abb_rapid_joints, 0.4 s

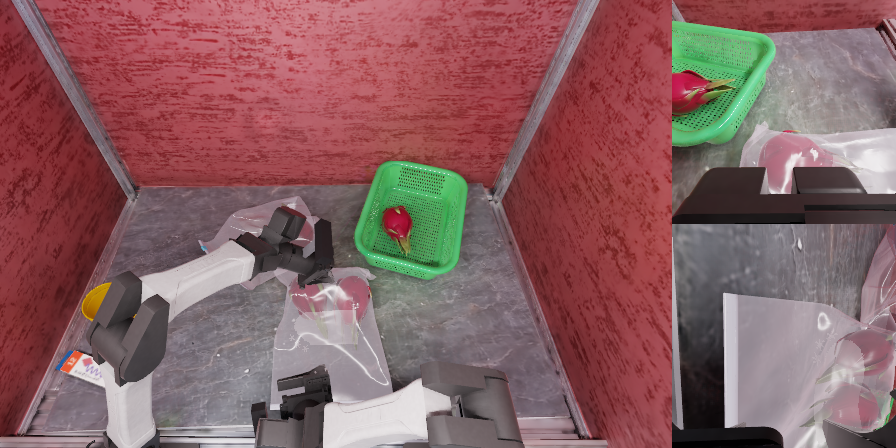R joints 88 97 49 -29 45 -19, 138 -46 42, 71 15 -69, 68 13 72, 73. L joints -36 113 86 -21 37 38, 353 -55 108, 8 -81 -59, -100 -6 -7, 0. Camera -119 -61 886, 64 -1 -77, 0 -100 1
T_ROB_R: MoveAbsJ [88.4,96.5,48.9,-28.7,44.8,-18.5], vmax, fine, tool0;
T_ROB_R: g_MoveTo 73.2;
T_ROB_L: MoveAbsJ [-36.2,113.1,86.5,-20.7,36.7,37.5], vmax, fine, tool0;
T_ROB_L: g_MoveTo 0.0;

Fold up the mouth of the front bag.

T_ROB_R: MoveAbsJ [87.8,96.2,47.8,-28.4,46.2,-19.5], vmax, fine, tool0;
T_ROB_R: g_MoveTo 72.7;
T_ROB_L: MoveAbsJ [-35.3,114.5,85.0,-22.5,34.3,37.8], vmax, fine, tool0;
